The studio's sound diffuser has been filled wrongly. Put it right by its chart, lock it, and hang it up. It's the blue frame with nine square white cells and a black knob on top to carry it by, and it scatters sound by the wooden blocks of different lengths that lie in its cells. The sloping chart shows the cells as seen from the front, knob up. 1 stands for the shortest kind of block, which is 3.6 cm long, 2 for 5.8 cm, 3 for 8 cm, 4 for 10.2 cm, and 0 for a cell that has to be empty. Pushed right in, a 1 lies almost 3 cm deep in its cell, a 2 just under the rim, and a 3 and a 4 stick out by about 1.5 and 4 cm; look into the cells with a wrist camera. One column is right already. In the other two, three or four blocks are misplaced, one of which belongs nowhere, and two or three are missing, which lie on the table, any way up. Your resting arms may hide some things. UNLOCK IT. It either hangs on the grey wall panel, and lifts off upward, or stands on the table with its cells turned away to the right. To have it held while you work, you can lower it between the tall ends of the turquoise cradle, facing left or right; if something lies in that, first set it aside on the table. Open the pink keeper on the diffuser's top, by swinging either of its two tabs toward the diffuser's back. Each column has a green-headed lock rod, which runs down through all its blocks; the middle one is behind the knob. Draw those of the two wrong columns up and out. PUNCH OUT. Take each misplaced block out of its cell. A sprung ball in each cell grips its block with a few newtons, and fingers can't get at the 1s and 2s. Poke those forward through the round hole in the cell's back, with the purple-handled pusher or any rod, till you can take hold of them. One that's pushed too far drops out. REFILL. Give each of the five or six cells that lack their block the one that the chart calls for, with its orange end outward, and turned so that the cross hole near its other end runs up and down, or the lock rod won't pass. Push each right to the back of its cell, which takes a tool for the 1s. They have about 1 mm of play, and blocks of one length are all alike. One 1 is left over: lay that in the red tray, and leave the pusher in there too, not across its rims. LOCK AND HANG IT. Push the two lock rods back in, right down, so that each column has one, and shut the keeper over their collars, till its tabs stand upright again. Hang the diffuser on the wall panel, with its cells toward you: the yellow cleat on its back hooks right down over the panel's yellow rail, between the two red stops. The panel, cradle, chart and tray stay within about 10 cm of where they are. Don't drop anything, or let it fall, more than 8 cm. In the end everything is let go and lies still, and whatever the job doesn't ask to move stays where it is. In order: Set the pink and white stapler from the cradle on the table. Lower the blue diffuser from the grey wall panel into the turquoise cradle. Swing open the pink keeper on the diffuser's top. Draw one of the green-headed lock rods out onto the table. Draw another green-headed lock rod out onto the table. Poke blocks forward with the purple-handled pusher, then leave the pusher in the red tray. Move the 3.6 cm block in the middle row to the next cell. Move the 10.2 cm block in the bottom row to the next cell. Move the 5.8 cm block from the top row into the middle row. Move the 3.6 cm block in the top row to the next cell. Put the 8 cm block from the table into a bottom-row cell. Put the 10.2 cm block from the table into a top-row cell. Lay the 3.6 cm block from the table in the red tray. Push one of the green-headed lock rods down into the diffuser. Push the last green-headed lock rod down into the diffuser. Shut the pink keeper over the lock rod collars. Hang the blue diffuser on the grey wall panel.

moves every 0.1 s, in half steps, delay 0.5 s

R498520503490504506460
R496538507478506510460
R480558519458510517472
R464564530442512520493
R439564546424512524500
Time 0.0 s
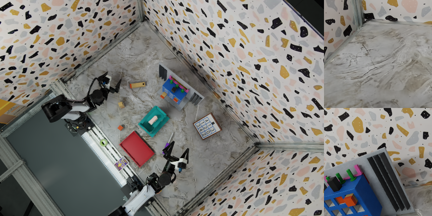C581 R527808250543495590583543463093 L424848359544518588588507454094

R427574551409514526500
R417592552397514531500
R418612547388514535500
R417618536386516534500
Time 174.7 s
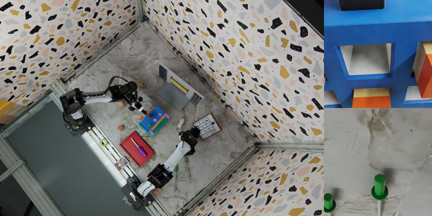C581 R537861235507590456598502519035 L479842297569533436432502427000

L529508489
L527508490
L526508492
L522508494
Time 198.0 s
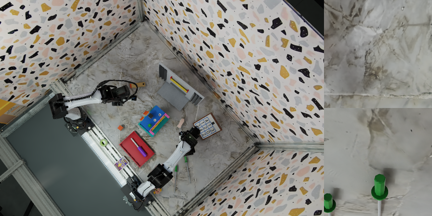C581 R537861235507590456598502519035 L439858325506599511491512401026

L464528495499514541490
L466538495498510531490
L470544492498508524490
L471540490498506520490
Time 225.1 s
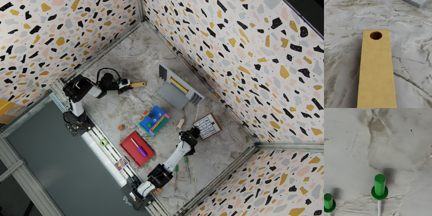C581 R537861235507590456598502519035 L452875350590542513513501401026

hold
L496494495496500502490
L493488492493500505490
L493464484492506507490
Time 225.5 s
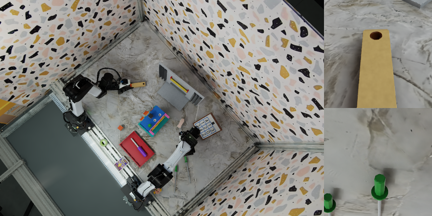C581 R537861235507590456598502519035 L452875350590542513513501401026

L496438479493510505490
L500416463496524502490
L502410444498540499490
L502412411497564498490
L503412386497582498490
L501408374495590497490
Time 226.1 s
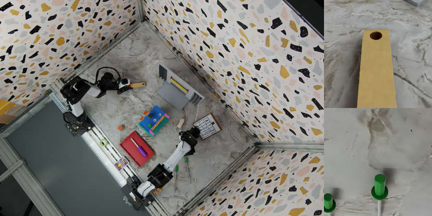C581 R537861235507590456598502519035 L451871349588545511513498401026

L498404367495594497490
L493414376492584498490
L488426387491574499490
L489444406489560499490
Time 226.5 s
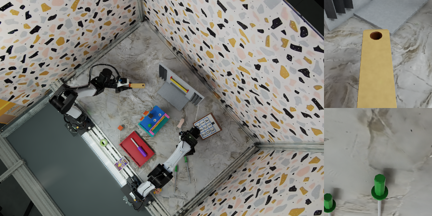C581 R537861235507590456598502519035 L454855342589544493492500400026

L495456421488550500490
L508468433489536499490
L522472441490526497490
L527478449490516494490
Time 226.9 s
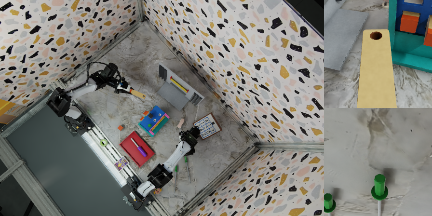C581 R537861235507590456598502519035 L457839327580544460453504412026

L530484460490510494490
L526486471490504494490
L522490478491502495490
L516492484492502498490
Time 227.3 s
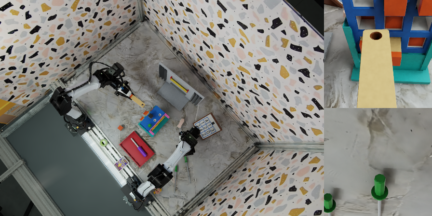C581 R537861235507590456598502519035 L460834317570546445437503423026

L512496484492502498490
L508500486494502499490
L507500488494502499490
L503502490494502499490
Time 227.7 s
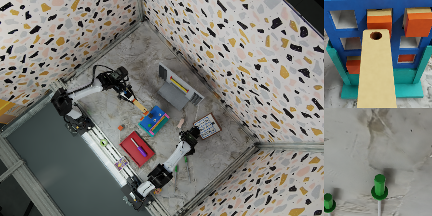C581 R537861235507590456598502519035 L464832312568544442434503425026

L500504493494502499490
L499504495
L499506495
L497506494
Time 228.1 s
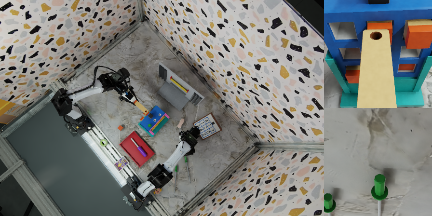C581 R537861235507590456598502519035 L466831310568543441433503425026

L497506494
L497504494
L498502496
L499498497
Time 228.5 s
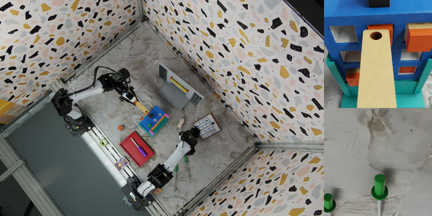C581 R537861235507590456598502519035 L466831310568543441434503425026

hold
hold
hold
hold
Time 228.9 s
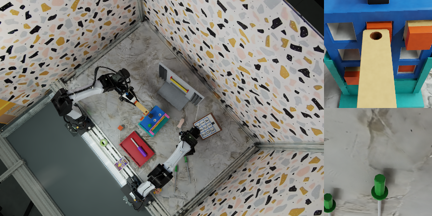C581 R537861235507590456598502519035 L466832310568542440433502425026

hold
hold
L502502497
L505504496
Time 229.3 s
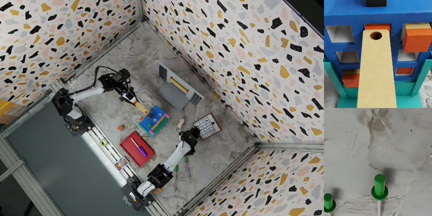C581 R537861235507590456598502519035 L466832309568541439433501426026

L506504494
L507502492
L506502494
L504502498
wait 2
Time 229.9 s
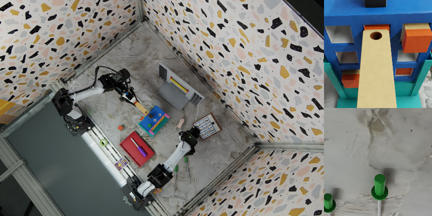C581 R537861235507590456598502519035 L466832309568541439433501426026

L506500497
L512500495
L516500493
L516500493503496499490
